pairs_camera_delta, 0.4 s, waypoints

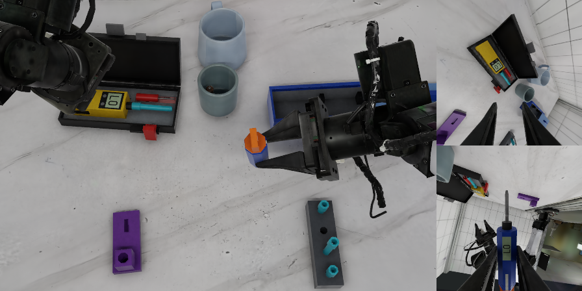R 64 8 595, -90 19 39, 10 97 -24, 28. L -180 -103 640, 12 -6 99, 54 -83 -12, 39. Camera 703, -1 -47 -88

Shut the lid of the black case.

R: position x=+55 y=+13 z=-24 rotation rx=-9.3 ry=-4.5 rz=+4.1 grip=-5 | L: position x=-3 y=-34 z=+31 rotation rx=-4.2 ry=-0.7 rz=-11.1 grip=+1
